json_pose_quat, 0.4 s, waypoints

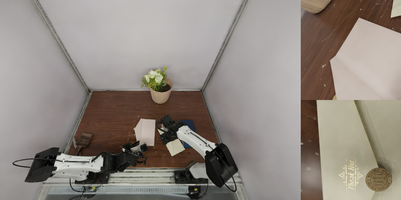R 224 -186 73, 17 1 -98, 41 -91 6, 80. L 171 24 140, 81 -39 -44, -59 -49 -64, 0. Camera -107 -60 903, 63 0 -77, 0 -100 -1
{"right": {"position": [0.224, -0.186, 0.073], "rotation": [0.013, 0.973, 0.214, 0.086], "gripper": 0.080}, "left": {"position": [0.171, 0.024, 0.140], "rotation": [0.090, -0.689, 0.496, -0.521], "gripper": 0.000}}

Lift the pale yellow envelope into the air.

{"right": {"position": [0.222, -0.188, 0.072], "rotation": [0.014, 0.974, 0.213, 0.082]}, "left": {"position": [0.173, 0.034, 0.172], "rotation": [0.067, -0.715, 0.396, -0.572]}}
